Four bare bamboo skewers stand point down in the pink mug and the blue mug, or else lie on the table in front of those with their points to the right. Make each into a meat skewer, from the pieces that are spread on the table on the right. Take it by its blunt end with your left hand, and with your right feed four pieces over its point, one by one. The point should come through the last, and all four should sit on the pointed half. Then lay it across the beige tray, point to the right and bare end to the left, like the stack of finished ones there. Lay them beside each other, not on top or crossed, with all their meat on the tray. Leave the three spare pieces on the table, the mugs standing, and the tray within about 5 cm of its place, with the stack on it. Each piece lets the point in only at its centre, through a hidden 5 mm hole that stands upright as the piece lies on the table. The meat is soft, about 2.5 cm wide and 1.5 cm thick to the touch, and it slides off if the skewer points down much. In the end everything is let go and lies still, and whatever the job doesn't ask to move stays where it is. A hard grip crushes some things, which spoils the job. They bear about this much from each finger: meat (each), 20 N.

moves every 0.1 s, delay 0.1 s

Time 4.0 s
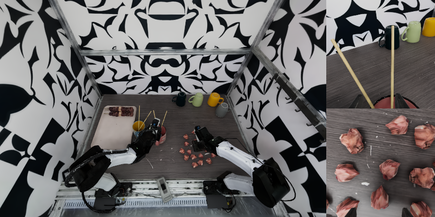C551 R560713346492592539598499522054 L497685369535522591592512462040

L512485506505502497500
L509485504505501497500
L507484503505501497500
L507484503505501498500
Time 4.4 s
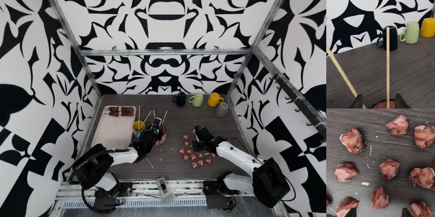C551 R560713346492592539598499522054 L499685369536522591591512461040

L506485503505501498500
L506485503504501498500
L505487502504501498500
L504491501
